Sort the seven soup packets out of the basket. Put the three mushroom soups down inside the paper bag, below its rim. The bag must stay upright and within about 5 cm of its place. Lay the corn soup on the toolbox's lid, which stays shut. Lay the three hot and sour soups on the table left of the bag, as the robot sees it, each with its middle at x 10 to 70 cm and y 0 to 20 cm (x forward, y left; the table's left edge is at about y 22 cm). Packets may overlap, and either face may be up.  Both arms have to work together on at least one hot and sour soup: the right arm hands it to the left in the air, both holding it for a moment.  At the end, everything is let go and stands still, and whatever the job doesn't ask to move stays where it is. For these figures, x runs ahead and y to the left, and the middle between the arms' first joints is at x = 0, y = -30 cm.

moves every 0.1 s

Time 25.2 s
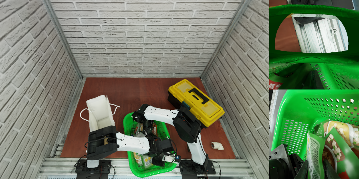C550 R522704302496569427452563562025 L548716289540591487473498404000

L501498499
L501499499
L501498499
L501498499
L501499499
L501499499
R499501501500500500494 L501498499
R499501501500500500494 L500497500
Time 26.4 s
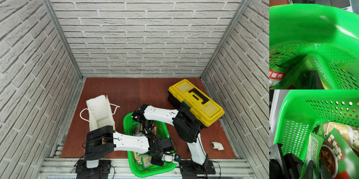C550 R522703301497567426453564561008 L544711290536592488474498404000

R500496501500500500495 L495452502503498494500
R499493504503501503495 L494452502505496492500
R498490507506501505500 L492453501506495492500
R500484508507502505500 L489451500507493491500
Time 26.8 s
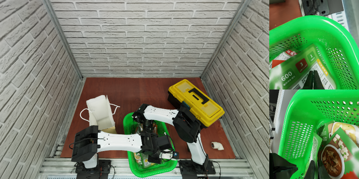C550 R523701300497565424455566559005 L540698291540592495478504403000

R500484507507501505500 L495461498505495491500
R501468507510505508504 L488457501505494490500
R503455506512509510500 L479452505504492490500
R504460505511508509500 L483460504503493491500
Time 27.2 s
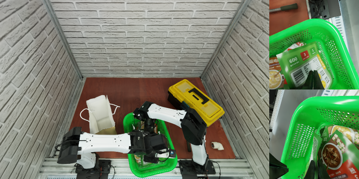C550 R522692301489571430451558566004 L534685292546589502484511402000

R505474504507506505500 L491474501501496493500
R504493502502504500500 L501492498500498496500
R504502502500503497500 L505500497
R504502502500503498500 L507499497499499497500
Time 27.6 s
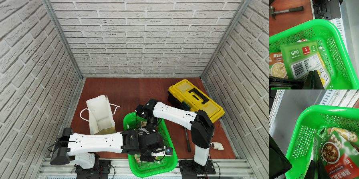C550 R522687302485573433450553569004 L531681293548588505486513402000

R503502502500503498500 L507499497499500497500
R503502501 L507499497499500497500
R502501501 L507499498500500497500
L506499499
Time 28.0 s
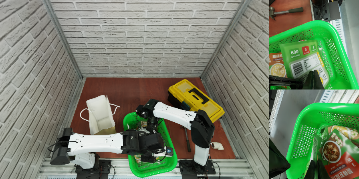C550 R523688302485572433454555569004 L532681292549587505487512402000

L504499500
L503499500
hold
hold
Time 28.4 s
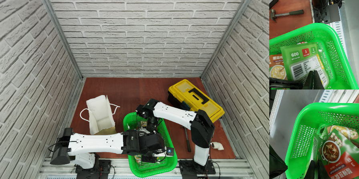C550 R523688302485572433454555570004 L533681292550586505487513402000

hold
hold
hold
hold
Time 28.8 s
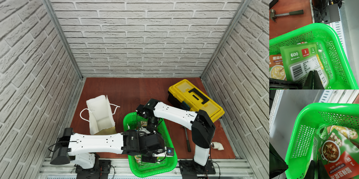C550 R523688302484573433453554570004 L533681292550586505487513402000

hold
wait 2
R502490508504503503500 L491492497
R504480517507507506500 L483483492
R505475520509508506500 L475472490500498499500
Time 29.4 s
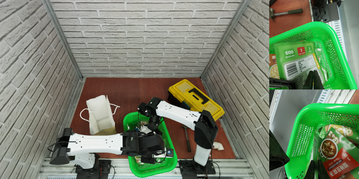C550 R524686304481574436454551573004 L532681291549587505487513402000

R504475518509508505500 L470460490500496497500
R501479514508507504500 L470454493500494496500
R499482511507507502500 L469453499500492495500
R498483509507506500500 L467456503499491494500
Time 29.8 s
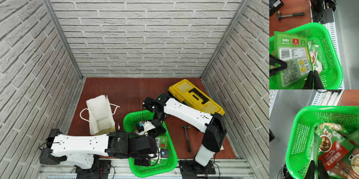C550 R526679309472579445459542581004 L524668287553584507491513401000

R497483509507506500500 L464460506499490495500
R497483509509509502500 L461463510497491494500
R498482509510511503500 L460466513496491493500
R498481509512512505500 L458469516495491493500
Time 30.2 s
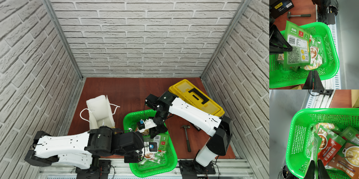C550 R526673311467583455465534587004 L513658290559580510501512401000

R498483511512513504500 L458472517495491492500
R498487512511514503500 L458474516494492492500
R497488515511514503500 L459476514494493492500
R497487517512514503500 L458477513494493491500
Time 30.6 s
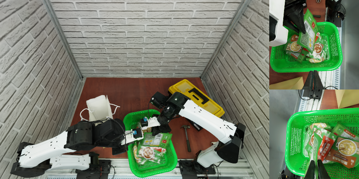C550 R528668312459586469477523594004 L501651298564576516516507402000

R498485519513514502500 L459477510495493491500
R498484520513514502500 L460478508496494491500
R501481525516515499500 L461479505497493490500
R503478529518516497500 L461480503498491490500
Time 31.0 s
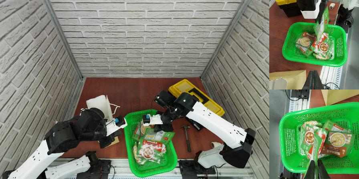C550 R531664317458589484490513599004 L486645306567570526535502406000

R501479526516512498500 L473485496499496492500
R506478528517512495500 L478485492501496492500
R511479531518512492500 L479486491502495492500
R516479536520512488500 L480485492502493493500
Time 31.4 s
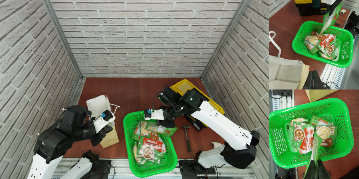C550 R535657324463593504503497600004 L476642311564566539553499415000

R520482539521511485500 L487485490503495493500
R524487542520510482500 L501489482503505495500
R526490544520510481500 L505492483502507496500
R518493534515507486500 L506493485502507496500
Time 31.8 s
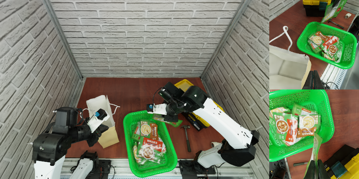C550 R542653333478595523510479597004 L473641310563565542557498418000

R520492536516507487500 L506492488503505497500
R522491539517508487500 L505492490503504497500
R517491536516506489500 L505492491503504497500
R519491539517507489500 L501493496502501498500
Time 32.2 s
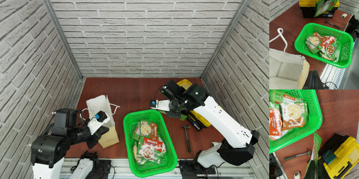C550 R550651340492593535514466593004 L474639308566563541554499416000

R521491541518508489500 L501496497
R517491539516507491500 L502499497
R519492542517508490500 L501501498
R521494544518509488500
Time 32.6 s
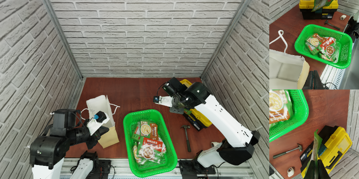C550 R558649348504589546518454587004 L474639307567562541553499415000

R517496540516508490500
R519496542516509488500
R521495545517511487500
R517496541515510489500
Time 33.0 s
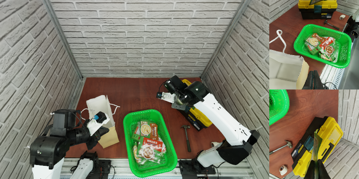C550 R565649355516583553521445581004 L474639306567562540552499415000

R519498544515511487500
R520499546515511485500
R517499542514510487500
R518500544514511486500
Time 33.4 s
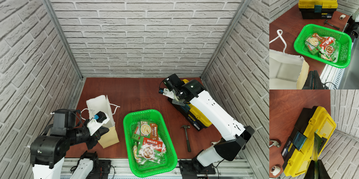C550 R573650365534575557522434572004 L474639307567562540553498415000

R520499546515512485500
R517498541513510487500
R520501543514511486500
R522501544515512486500
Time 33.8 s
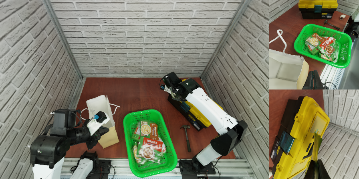C550 R579652374548565559522427564004 L474639307567562540553498415000

R520501540514512487500
R521502541515513487500
R520502538516513488500
R520502534515512489500
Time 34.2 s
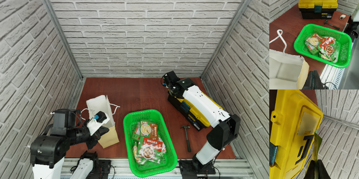C550 R585655381559556558521420556004 L474639307567562540553498415000

R515506529513509491500
R509508523511507492500
R505509519509505494500
R503505517508504495500
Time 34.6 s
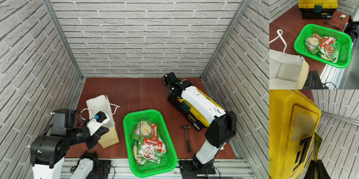C550 R590659386566550557521416550004 L474639307567562540553498415000

R502504514507503496500
R501504512507502496500
R500506511506502496500
R500506510505502496500
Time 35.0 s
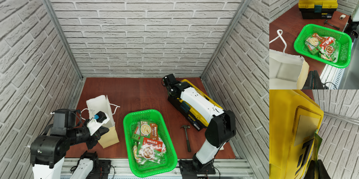C550 R590662387567549557520415549004 L474639307567562540553498415000

R500503511506502496500
R500504510506502496500
R500503510505502496500
R500501509505502497500
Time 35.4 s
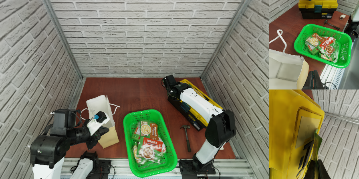C550 R590664387567547557520414547004 L474639307567562540553498415000

R499500509504501497500
R499500509504501497500
R499500509504501497500
R499500509503501497500
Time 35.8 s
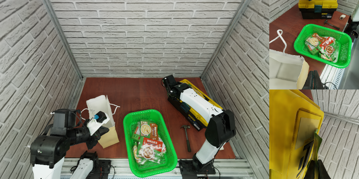C550 R590664388567546558520414546004 L474639307567562540553498415000

R499499507503501497500
R500500505502501498500
R500498503
R500497502
